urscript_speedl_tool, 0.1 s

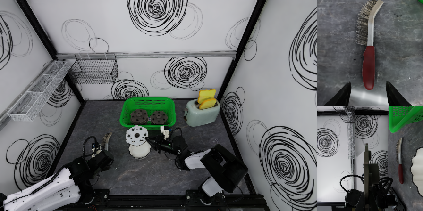R -68 695 387, -93 -2 36, -3 100 -1, 6. L -324 803 308, -13 82 56, 97 -1 23, 56. Camera 882, -1 74 67, 100 1 0

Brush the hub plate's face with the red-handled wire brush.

speedl(in_tool([-0.001, 0.000, -0.004, 0.00, 0.00, 0.00]), a=5) # right
rq_move(255) # right
speedl(in_tool([0.000, 0.000, 0.000, 0.00, 0.00, 0.00]), a=5) # left
rq_move(98) # left
